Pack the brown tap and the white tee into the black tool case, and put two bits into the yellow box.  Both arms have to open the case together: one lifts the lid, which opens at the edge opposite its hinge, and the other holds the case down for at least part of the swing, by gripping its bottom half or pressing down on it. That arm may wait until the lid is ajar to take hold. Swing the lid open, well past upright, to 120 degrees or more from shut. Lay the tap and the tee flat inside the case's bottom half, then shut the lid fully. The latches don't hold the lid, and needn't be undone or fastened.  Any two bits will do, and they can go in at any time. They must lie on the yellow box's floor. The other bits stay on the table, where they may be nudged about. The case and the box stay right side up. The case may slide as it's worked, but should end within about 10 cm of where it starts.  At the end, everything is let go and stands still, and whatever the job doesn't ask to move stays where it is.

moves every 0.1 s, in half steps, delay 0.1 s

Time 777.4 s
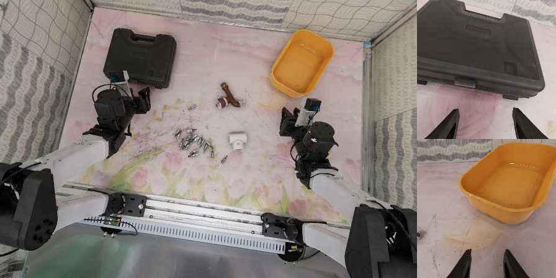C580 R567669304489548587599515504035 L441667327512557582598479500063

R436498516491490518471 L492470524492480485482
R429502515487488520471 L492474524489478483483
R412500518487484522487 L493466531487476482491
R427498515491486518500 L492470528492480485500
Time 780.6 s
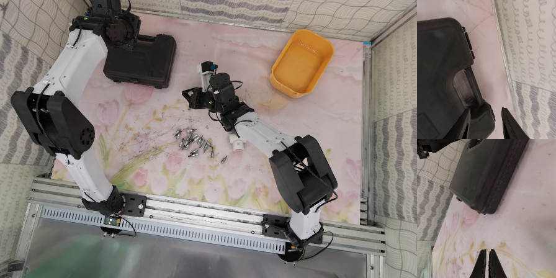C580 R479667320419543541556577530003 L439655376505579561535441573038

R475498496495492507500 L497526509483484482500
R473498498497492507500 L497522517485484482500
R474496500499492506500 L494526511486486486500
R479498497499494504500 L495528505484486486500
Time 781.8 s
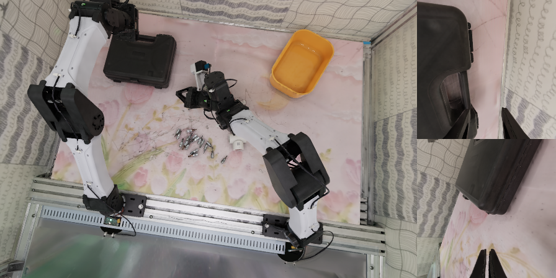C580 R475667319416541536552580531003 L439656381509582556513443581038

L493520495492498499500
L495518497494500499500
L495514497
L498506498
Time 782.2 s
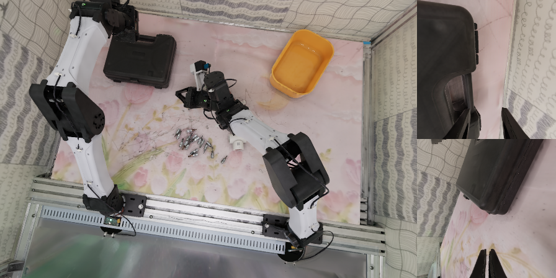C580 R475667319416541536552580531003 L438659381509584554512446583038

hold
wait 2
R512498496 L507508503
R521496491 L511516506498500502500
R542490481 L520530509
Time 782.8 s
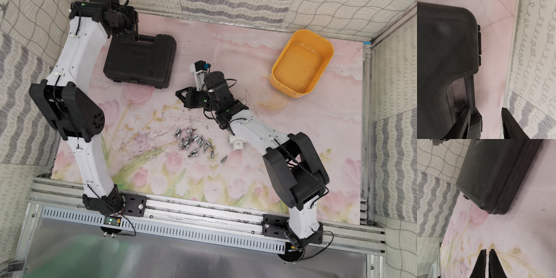C580 R475667319416541536552580531003 L438660381509584553512446583038

R558484471 L524540512494500501500
R557466475 L524540512
R547444489513502504500 L519532517
R524440496515500506500 L512524512
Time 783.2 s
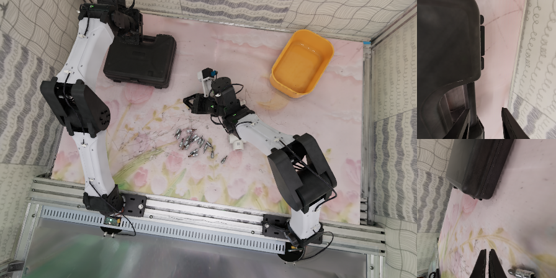C580 R482671315417544534554580526003 L440666383510585551513448585038

R511452494513498504500 L506518511
R507464495510498502500 L505518505
R507470495509498503500 L504520499
R507470495509500503500 L500532476488500504500
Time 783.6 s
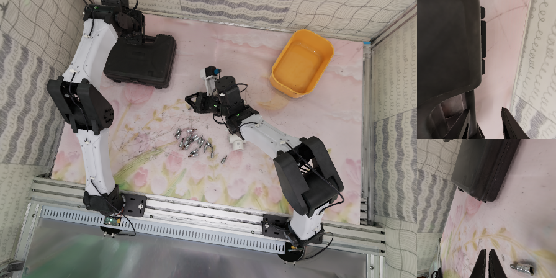C580 R483669315417543535553580528003 L441668385510586551513448585038

R507470495509500503500 L494544450477500508500
R506470499509500503500 L490548425467500509500
R503474504509500503500 L487550401457500511500
R503486504 L482544383449500512500
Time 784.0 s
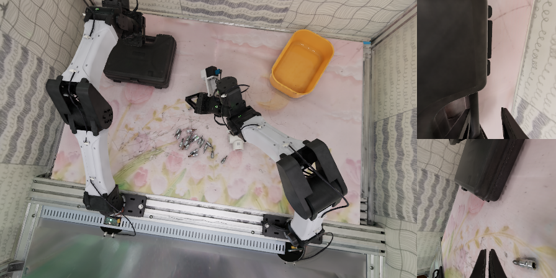C580 R483665314416541536552580530003 L440669383510586550513449585038

L479548368441500513500
R502506500 L478548356437500514500
R502506498 L476548348433500514500
R500504498 L475538342431500515500
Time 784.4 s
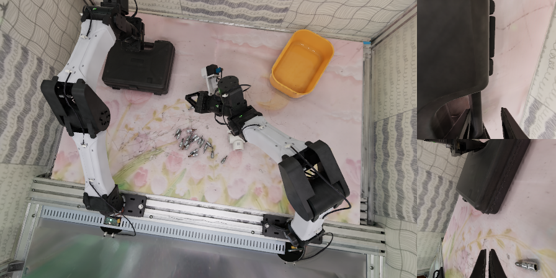C580 R483664314416540537552580531003 L439671374508592538514461591037

R500504498 L474528346433500514500
L477520366443500513500
L477508378450500514500
L479498390455502513500
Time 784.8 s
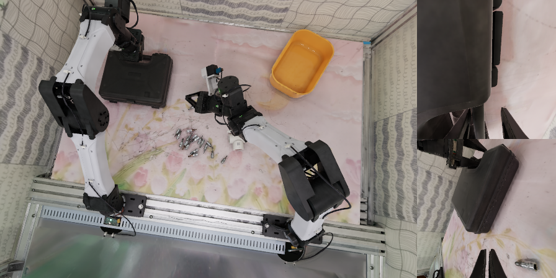C580 R484665314416540536552580531003 L437675361506598519514480597037

L481488402461502512500
L482484412467502511500
L484482422471502511500
L483480428475502510500
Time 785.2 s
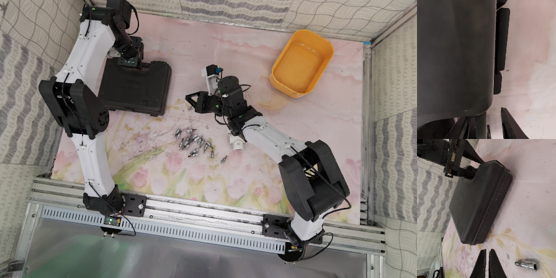C580 R484665314416540536552580531003 L436676354504600508515491599037

L483482432477502510500
L483482432477502510500
L486480435479502509500
L487482445483502509500
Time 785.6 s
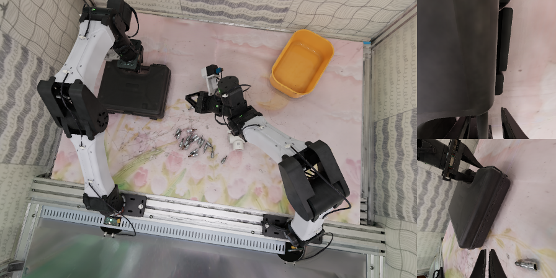C580 R484665314416540536552580531003 L436676351503600504515495599037

L489482453485502506500
L487482457487502508500
L489482457487502508500
L489482457487502508500
L489482457487502508500
L487482457487502508500
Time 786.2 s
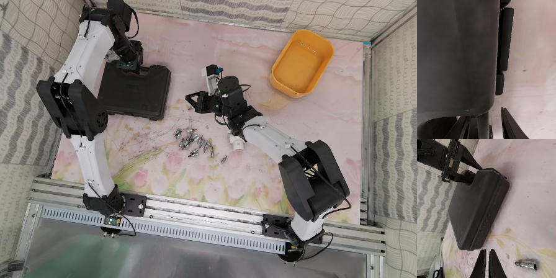C580 R484665314416540536552580531003 L436676350503600503515496599037

L490484461489502506500
L493486471491500505500
L495490483494500503500
L499494492
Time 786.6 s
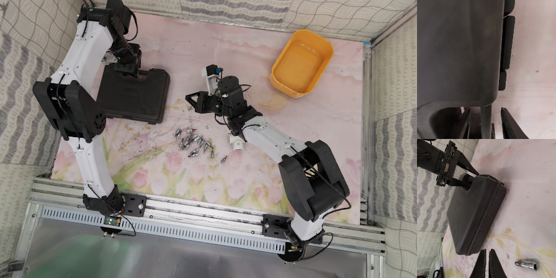C580 R484665314416540536552580531003 L434675346500600498515501599037

L502496498
L502498502
L503498504
L503498504
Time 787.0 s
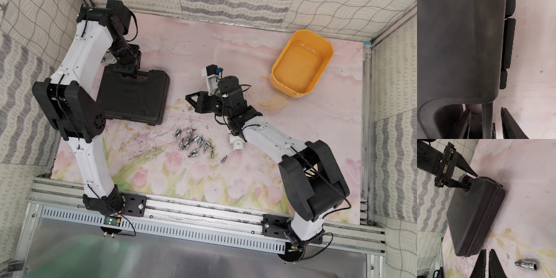C580 R484665314416540536552580531003 L434674345500600498515502599037

L503498504
L503498504
L503498504
L503498504
L503498504
L503498504
L503498504
L503498504
L503498504
hold
L501500504
L501500504
L501500504502500500463
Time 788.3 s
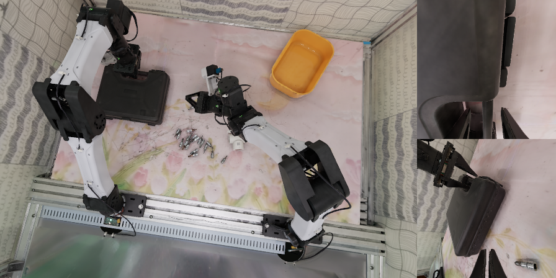C580 R484665314416540536552580531003 L434674345500600497515503599037

L501500504502500500463
L501500506502500500484
L500500502500500500488
L500500502500500500488
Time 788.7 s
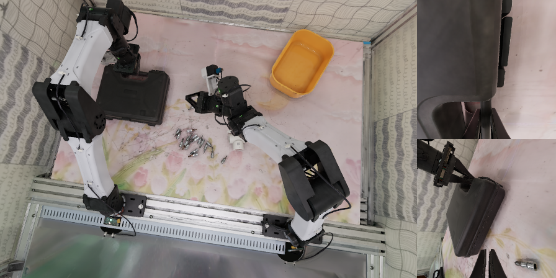C580 R484665314416540536552580531003 L434674345500600498515502599013

L500500502500500500488
R491506505 L503494518512500498490
R483510511 L507488531521500495490
R467520523 L509470533533498493490
R453528538 L513452532543496491490
R450532532 L522436527551494490490
R459532521 L530428522555494489490
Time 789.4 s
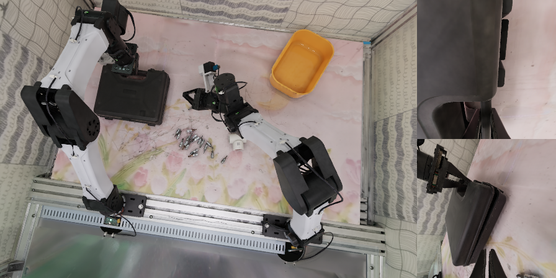C580 R479667318416540537552580531003 L434669345501600510515490598013

R478520512 L537424517557494491490
R488512512 L542422512557494491490
R486508514 L540420508557496491490
R478510516 L535418505557496491490
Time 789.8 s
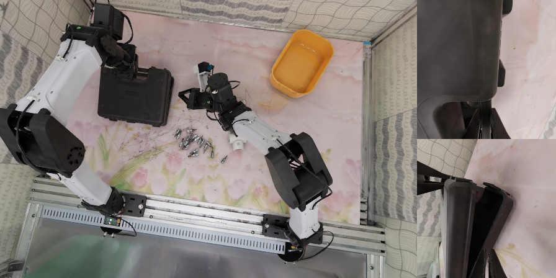C580 R477668319416540537552580531003 L440659341504595530514469594013

R463512522 L526416500559498489490
R451516522 L522412497561500489490
R447522522 L511410494563504488490
R448530520 L505410491565506488490
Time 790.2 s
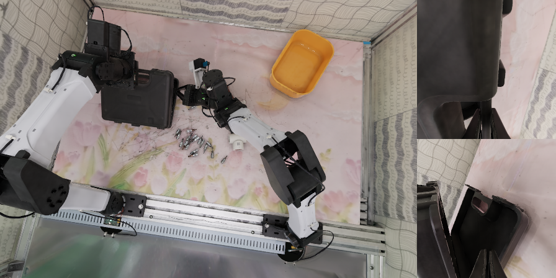C580 R471667322416539537551580532003 L442650334508586550513449585013

R464544516 L495410491565504488490
R478556512 L486412490565504488490
R489556508 L484414486565500488490
R491544507 L483414482567498488490
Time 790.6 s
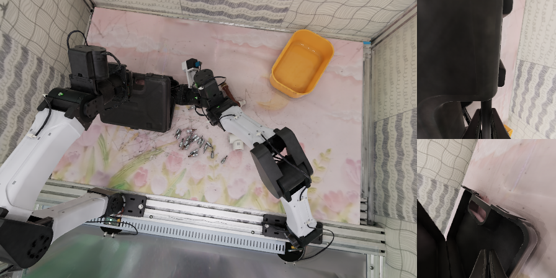C580 R468674323417542536553580530003 L440641326512572568512430571013

R489522510 L482418478569496487490
R491522507 L482420474569496487490
R491520505 L481426471567494490490
R491522505 L481432467565494490490
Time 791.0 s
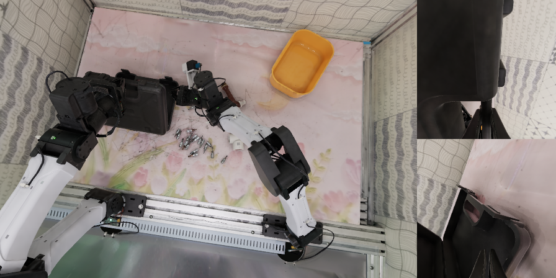C580 R467674323416540536552580531003 L438634316516551584509414551013

R493522505 L486444486551494492490
R494520503 L486450488547494493490
R497522496 L488454488545494493490
R499522496 L487456482545494493490
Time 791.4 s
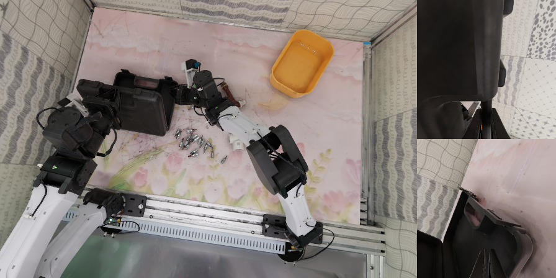C580 R466673325415538537550580532003 L437630309518536592506407536013

R501520494495500495500 L488462486542494494490
R501522494495500495500 L487466492536494494490
R503520493495500495500 L489466496532494495490
R503520493493500495500 L490468500530494495490
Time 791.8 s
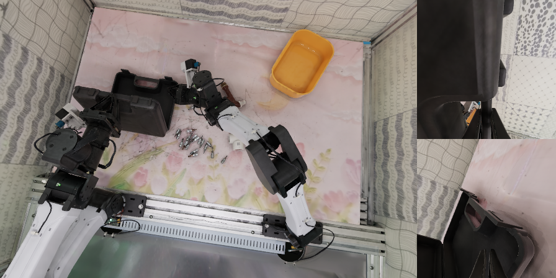C580 R466673325415538538550580533003 L436629303518525595504403524013

R503520493493500495500 L492474501524494496490
R503520493495500495500 L492480503520494497490
R503520493495500495500 L494486503517496495490
R503518493495500497500 L494490503516496496490
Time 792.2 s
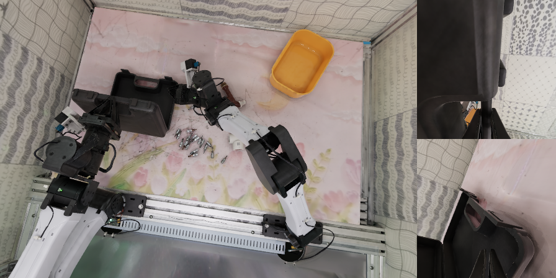C580 R466673325416538538551580533003 L435628302518521596503402521013

R503518493495500497500 L495490505514496498490
R503518493495500497500 L495490509512496498490
R503518493495500497500 L496490511512496498490
R503520493495500497500 L496490511512496496490
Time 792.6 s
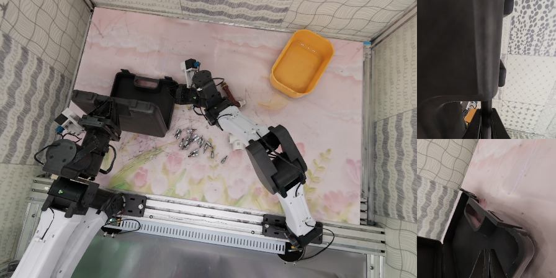C580 R466673325416538538551580533003 L435628301518520596503402520013

R503520493495500497500 L496490511512496498490
R503518493495500497500 L498490510510496498490
R503518491495498497500 L497490509510496498490
R503518491495498497500 L495490509508496499490
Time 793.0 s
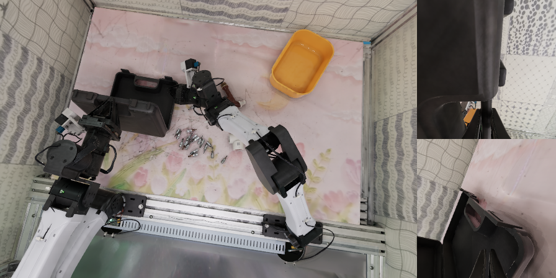C580 R466673325416538538551580533003 L435628302518519597502402518013

R503518491495498497500 L495490509508496499490
R503518491495498497500 L497490509508496499517
R503518491495498497500 L497490509508498499517
R503518491495498497500 L497490509508498497514
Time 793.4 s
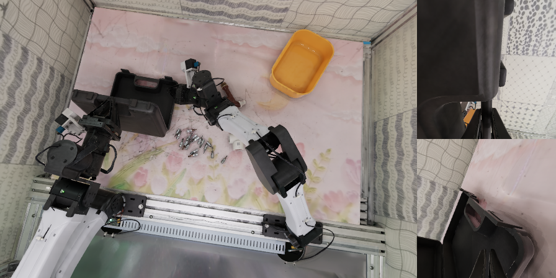C580 R466673325416538538551580533003 L435629302517519597502402519028

R503518491495498497500 L499482506508500497500
R503518491495498497500 L500482502508500497500
R503518491495498497500 L500486500
R503518491495498497500 L499508496492500501500
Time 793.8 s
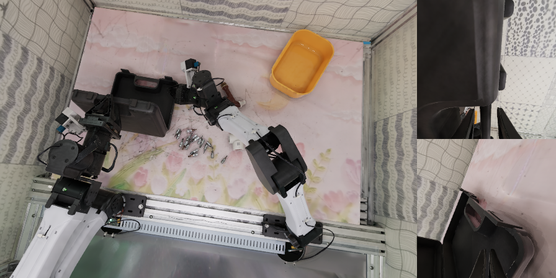C580 R466673325416538538551580533003 L435628303517516597501401516028

R503518491495498497500 L501528492480502503500
R503518491495498497500 L500532490466502505500
R503518491495498497500 L500524488458502504500
R503518491495498497500 L503518491450502506508
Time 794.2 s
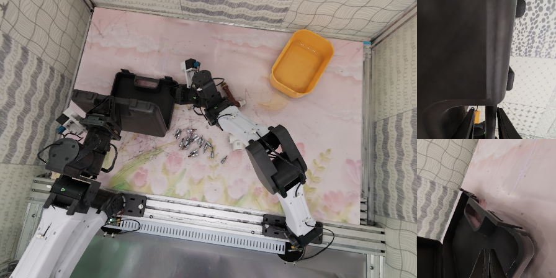C580 R466673325416538538551580533003 L435629302517524596503403524028

R503518491495498497500 L502518490445502509508
R503518491495498497500 L503524491441504509510
R503518491495498497500 L504526489441504509506
R503518491495498497500 L504530485439504510500
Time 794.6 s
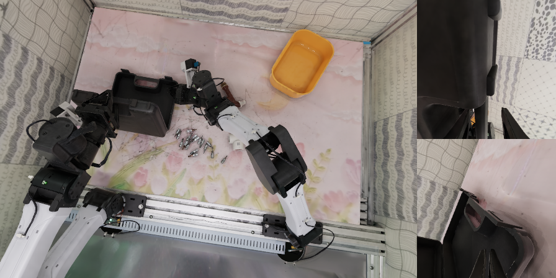C580 R466673325416538538551580533003 L435628305515545588506411545041

R503518491495498497500 L503532479439504510500
R503518491495498497500 L502530475439504510500
R503518491495498497500 L502532471439504510500
R503518491495498497500 L499532468439502510500
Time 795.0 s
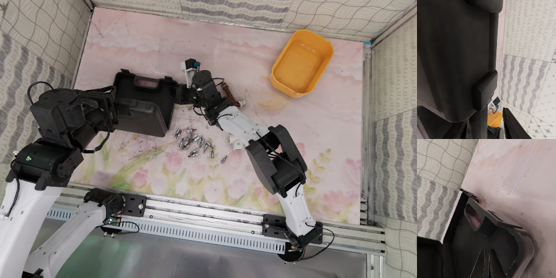C580 R466673325416538538551580533003 L436631307513568572511426567041

R503518491495498497500 L498526462439502510500
R503518491495498497500 L496524460441502509500
R503518491495498497500 L496520458443502509500
R503518491495498497500 L494518458449502508500
